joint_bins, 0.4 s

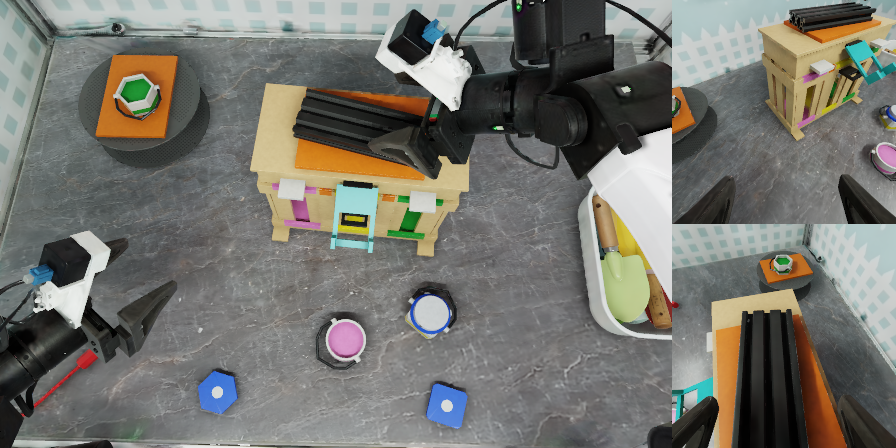R joints 19 106 105 -48 -40 -39, 418 -52 274, 29 77 -58, 95 -32 4, 88. L joints 10 37 32 -28 42 25, 243 232 205, 72 -55 -41, -61 -79 0, 73. Camera 122 1 729, 33 2 -94, 3 -100 -1

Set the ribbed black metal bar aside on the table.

129 136 140 122 127 125 255 129 129 128 128 129 129 213
